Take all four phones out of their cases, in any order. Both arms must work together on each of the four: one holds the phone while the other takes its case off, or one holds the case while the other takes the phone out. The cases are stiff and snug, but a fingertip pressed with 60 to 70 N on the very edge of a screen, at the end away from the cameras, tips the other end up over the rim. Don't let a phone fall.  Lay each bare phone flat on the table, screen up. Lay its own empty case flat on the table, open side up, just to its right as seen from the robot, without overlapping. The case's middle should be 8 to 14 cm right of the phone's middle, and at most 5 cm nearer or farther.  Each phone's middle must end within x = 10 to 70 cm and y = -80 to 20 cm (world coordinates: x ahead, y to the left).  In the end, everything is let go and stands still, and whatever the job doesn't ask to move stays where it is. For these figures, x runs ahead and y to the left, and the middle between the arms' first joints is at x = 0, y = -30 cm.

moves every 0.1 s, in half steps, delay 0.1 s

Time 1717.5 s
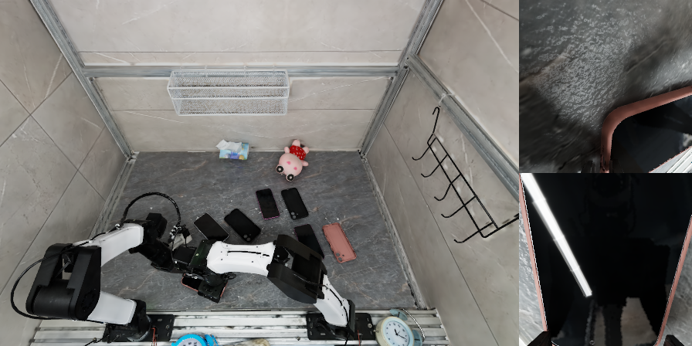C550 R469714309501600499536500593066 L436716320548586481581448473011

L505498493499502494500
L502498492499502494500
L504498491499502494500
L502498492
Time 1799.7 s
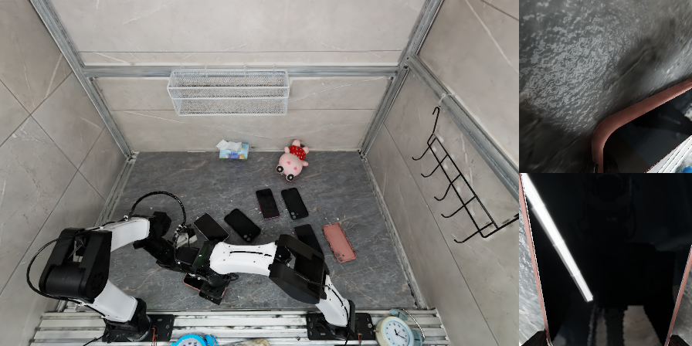C550 R470715308500600499538501592072 L439717321553580473575440470008

R523536491497500488500 L500550488502506503494
R523534491497500488500 L500550488503508505494
R523534491497500488500 L500550488503506505494
R524534493497500488500 L500550488503506505494
R523536491497500488500 L500550488503506505494
R523534491497500488500 L500550488503506505494
R523534491497500488500 L500548488503506505494
R523536491497500488500 L502548487502506508494
R523534491497500488500 L502548487503506510494
R523536491497500488500 L502548487502506511494
R523536491497500488500 L501550486502506511494
R523534491497500488500 L501550486502506511494
R523536491497500488500 L501550486502506511494
R523534491497500488500 L501550486502506511494
R523534491497500488500 L501550486502506511494
R523534491497500488500 L501550486502506511494
R523534491497500488500 L501550486502506511494
R523534491497500488500 L501550486501506509494
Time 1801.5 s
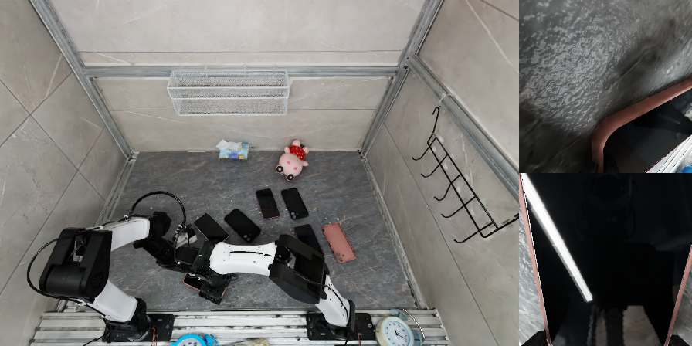C550 R470715308500600499538501592072 L439717321553580473575441470008

R523534491497500488500 L503550485502506511494
R523536491497500488500 L503550485503506512494
R523536491497500488500 L503552485504506514494
R523536491497500488500 L504552484504506514494
R523536491497500488500 L504552484503506512494
R523536491497500488500 L504552484502506511494
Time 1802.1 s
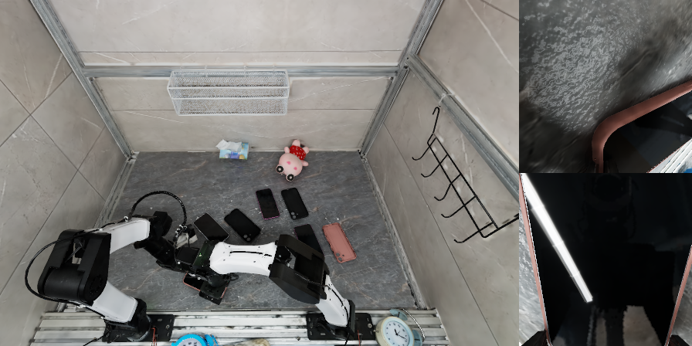C550 R470715308500600499538501592072 L439717321550582474577443470007

R523536491497500488500 L504552484501506509495
R521536492497500488500 L503552485501506506495
R521536492497500488500 L503552485501506506495
R523536491497500488500 L503552485501506506495
R523536491497500488500 L504552484501506506495
R523536491497500488500 L503552485501506506495
R527542491496500486500 L503552485502506508495
R529546490495500484500 L504552486502506508495
R532552488494500482500 L504550486501506506495
R535556489496500481500 L504552484500506507495
R539562487495500480500 L504552486501506506495
R541566487494500478500 L504550486502506508495
R541568487494500478500 L504550486502506508495
R543566486494500478500 L504550486502506508495
R541566487494500478500 L503552485501506506495
R541566487494500478500 L503552485501506506495
R541566487494500478500 L504552484501506506495
R541566487494500478500 L503552485501506506495
R541566487494500478500 L503552485501506506495
R540566486494500478500 L503552485501506506495
R541566487494500478500 L504550486501506506495
R545574485493500476500 L504550486501506506495
R548578483494500474500 L504550486502506508495
R551582484493500472500 L504550486502506508495
R554588482492500470500 L504550486501506506495
R557592483491500468500 L503552485501506506495
R561598481490500467500 L504552486501506506495
R561598481490500467500 L504550486501506506495
